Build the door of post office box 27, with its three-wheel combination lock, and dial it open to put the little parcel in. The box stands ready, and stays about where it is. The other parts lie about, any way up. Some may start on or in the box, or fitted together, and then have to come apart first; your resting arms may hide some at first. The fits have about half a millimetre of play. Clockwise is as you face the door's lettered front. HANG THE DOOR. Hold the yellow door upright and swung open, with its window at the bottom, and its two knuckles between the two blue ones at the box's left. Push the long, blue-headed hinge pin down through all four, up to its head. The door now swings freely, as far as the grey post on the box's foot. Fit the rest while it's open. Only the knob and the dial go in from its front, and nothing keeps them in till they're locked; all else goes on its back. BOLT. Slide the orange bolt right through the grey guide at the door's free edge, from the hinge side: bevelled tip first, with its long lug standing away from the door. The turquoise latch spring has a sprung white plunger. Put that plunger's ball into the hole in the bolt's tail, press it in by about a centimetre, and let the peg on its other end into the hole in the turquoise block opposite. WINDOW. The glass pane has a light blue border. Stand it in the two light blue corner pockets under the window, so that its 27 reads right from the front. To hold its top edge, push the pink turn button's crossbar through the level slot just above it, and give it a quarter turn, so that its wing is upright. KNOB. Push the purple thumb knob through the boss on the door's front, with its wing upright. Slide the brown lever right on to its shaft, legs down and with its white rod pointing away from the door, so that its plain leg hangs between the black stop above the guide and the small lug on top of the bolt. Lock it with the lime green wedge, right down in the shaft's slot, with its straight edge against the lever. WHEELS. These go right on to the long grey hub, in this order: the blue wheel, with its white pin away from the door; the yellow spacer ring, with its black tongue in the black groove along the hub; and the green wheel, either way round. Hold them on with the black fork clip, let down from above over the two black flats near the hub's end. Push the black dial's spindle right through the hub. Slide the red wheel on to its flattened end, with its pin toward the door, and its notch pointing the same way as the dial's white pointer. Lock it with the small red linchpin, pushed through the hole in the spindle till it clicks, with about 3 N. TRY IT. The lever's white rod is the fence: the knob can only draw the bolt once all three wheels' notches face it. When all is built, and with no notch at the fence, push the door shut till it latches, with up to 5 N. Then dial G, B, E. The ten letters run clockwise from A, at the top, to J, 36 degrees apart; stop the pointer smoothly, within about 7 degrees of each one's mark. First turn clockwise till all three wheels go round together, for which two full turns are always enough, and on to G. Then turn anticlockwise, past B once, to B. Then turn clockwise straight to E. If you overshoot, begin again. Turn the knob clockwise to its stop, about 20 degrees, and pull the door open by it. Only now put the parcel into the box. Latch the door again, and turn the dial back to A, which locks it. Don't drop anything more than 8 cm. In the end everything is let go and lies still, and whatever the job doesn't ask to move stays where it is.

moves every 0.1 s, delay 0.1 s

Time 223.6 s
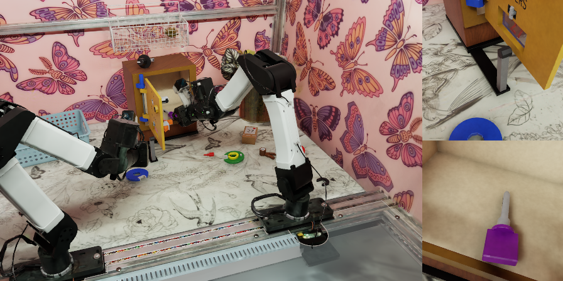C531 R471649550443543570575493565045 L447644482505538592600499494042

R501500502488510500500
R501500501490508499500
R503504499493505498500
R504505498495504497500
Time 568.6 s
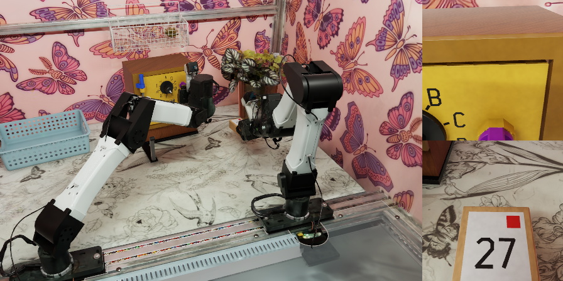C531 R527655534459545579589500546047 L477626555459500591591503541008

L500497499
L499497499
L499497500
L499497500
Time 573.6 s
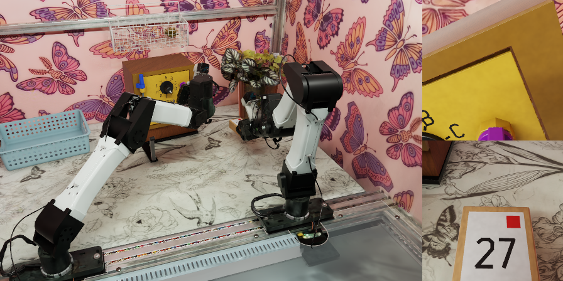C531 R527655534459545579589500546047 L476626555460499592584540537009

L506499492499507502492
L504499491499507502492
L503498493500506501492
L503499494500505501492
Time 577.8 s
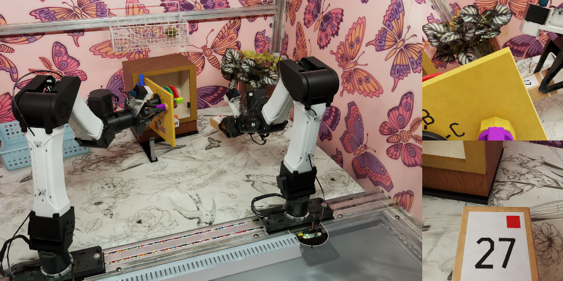C531 R510652534446543573581501559047 L462626511582500557552541425008

R468489504502494503490 L488502494501514500492
R466489504502493503490 L488502494502514500492
R460489504502491503490 L487502494502515500492
R458487505502491503490 L488502495502514500493
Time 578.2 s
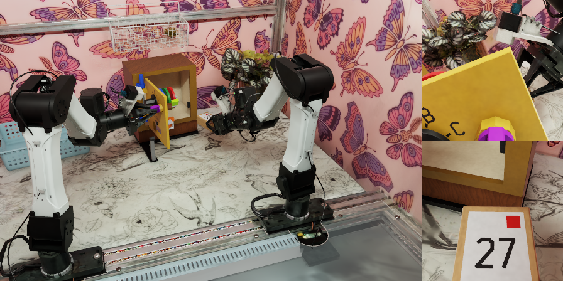C531 R500650535439541568575501566047 L458626509587500549545540420008

R461487506502492503490 L490502496502513500492
R465490505501493503490 L492502497502511500493
R471495505500494502490 L494501498502509500493
R477499506499496502490 L496501498502507500493
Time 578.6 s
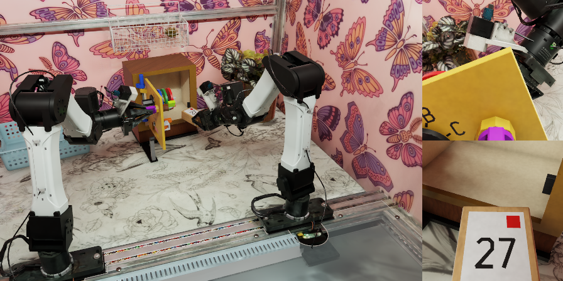C531 R488646537433538564569501572047 L456626508590500543539540417008

R480500506499496501490 L497501499502506500493
R483499505499497501490 L497501499502506500493
R486499505 L497501499502506500493
R488501505 L497501499502506500493
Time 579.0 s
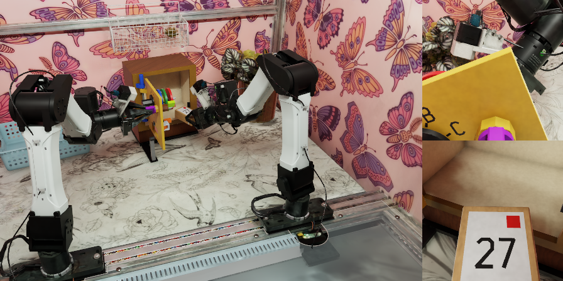C531 R483646539431537562567501574047 L456626508591500542538540417008

R489504505 L497501499502506500493
R489505505 L497501499502506500493
R490503504 L497501499502506500493
R491502505 L497501499502506500493
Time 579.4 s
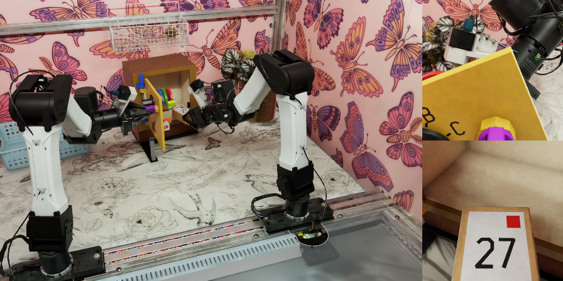C531 R480646540430537561566501575047 L456626508591500542538540417008

R493501504 L497501499502506500493
R494502503 L497501499502506500493
R496502502 L497501499502506500493
R496503501 L497501499502506500493
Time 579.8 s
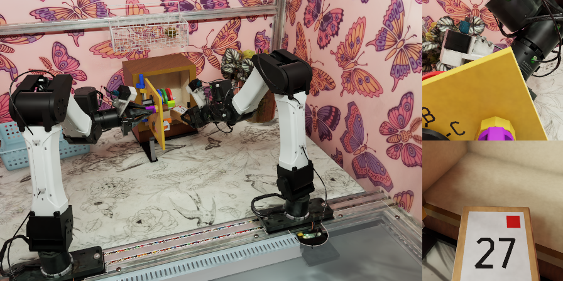C531 R479646541430537561566501575047 L456626508591500542538540417008

R497502501 L497501499502506500493
R497502501 L497501499502506500493
R497502501 L497501499502506500493
R498502501 L497501499502506500493
L497501499502506500493
L497501499502506500493
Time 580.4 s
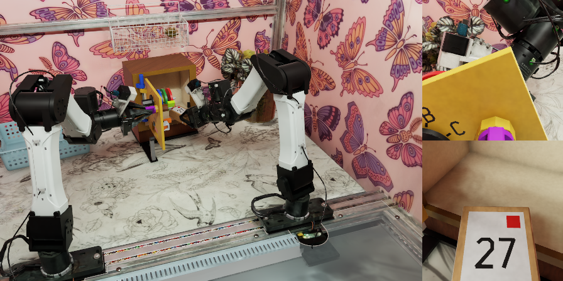C531 R478647541430537561566502575047 L456626508591500542538540417008

L497501499502506500493
L497501499502506500493
L497501499502506500493
R498500502501500501490 L497502499502506500493
R496500504 L497503500502506500493
R490502509502500502490 L497504501502506500493
R486501514503500503490 L497505501502506500493
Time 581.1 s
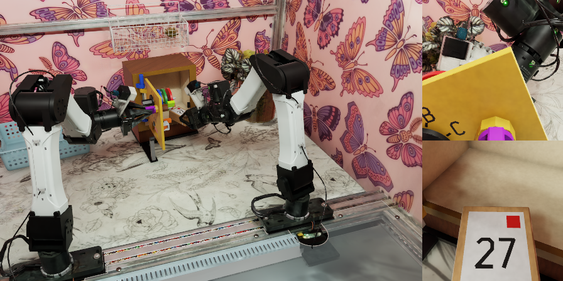C531 R478648542430538560566503575047 L456626508591500542538540417008

R480502518505500504490 L497506502502506500493
R477502521505500505490 L497506502502505500493
R483497515505500504490 L497506502502505500493
R485494515505500504490 L497506502502505500493
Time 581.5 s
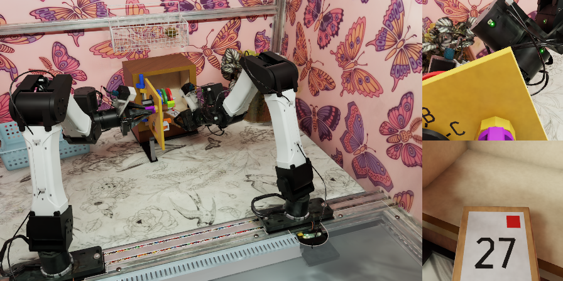C531 R471653547429537560565503576047 L456626508591500541538540417008

R486492514505501504490 L497506502502505500493
R484494516505501504490 L497506502502505500493
R489497510504501503490 L497506502502504500493
R492497508503500502490 L498505502501503500493
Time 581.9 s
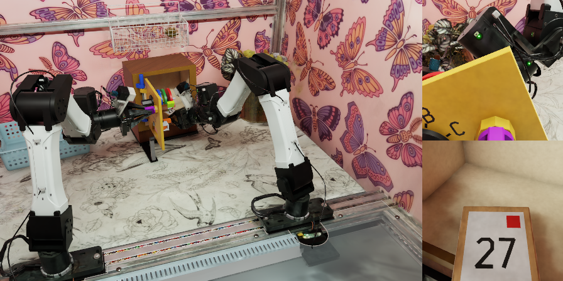C531 R467652551428534561565503576047 L455626508592500539536541416008

R493495508503501502490 L499505502
R492494509503501502490 L499505502
R492496508 L499505502
R494499506 L499504502
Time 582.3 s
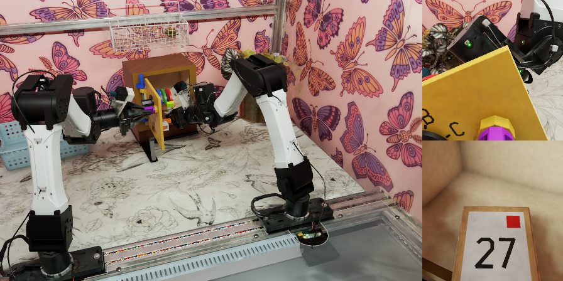C531 R464652553428532562566502575047 L455626508593499537534542416008

R494499506 L499504502
R494500506 L499504502
R495500504 L500504501
R498502502 L500504501
